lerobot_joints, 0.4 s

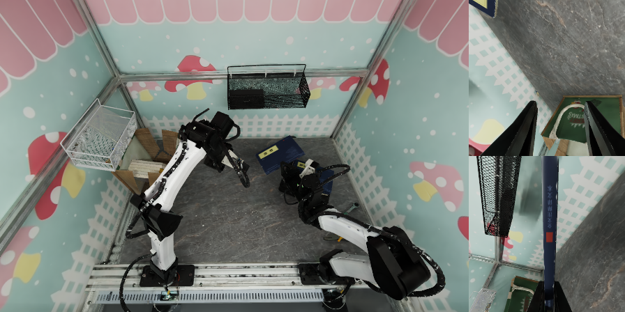R joints 24 72 28 39 8 69, 370 -164 224, 96 28 -10, 2 -39 -92, 9. L joints -34 108 128 -87 -2 86, 340 88 289, 34 -17 -93, -82 44 -37, 46. Camera -129 47 890, 64 0 -77, -1 -100 0
{"right_j1.pos": 23.8, "right_j2.pos": 71.7, "right_j3.pos": 27.9, "right_j4.pos": 38.9, "right_j5.pos": 8.0, "right_j6.pos": 69.1, "right_grip.pos": 10, "left_j1.pos": -33.9, "left_j2.pos": 108.0, "left_j3.pos": 128.1, "left_j4.pos": -87.4, "left_j5.pos": -1.9, "left_j6.pos": 86.4, "left_grip.pos": 49}

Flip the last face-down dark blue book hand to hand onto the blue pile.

{"right_j1.pos": 15.9, "right_j2.pos": 62.4, "right_j3.pos": 21.3, "right_j4.pos": 28.2, "right_j5.pos": 22.9, "right_j6.pos": 93.3, "right_grip.pos": 0, "left_j1.pos": -34.0, "left_j2.pos": 107.9, "left_j3.pos": 128.3, "left_j4.pos": -87.1, "left_j5.pos": -2.3, "left_j6.pos": 86.2, "left_grip.pos": 50}
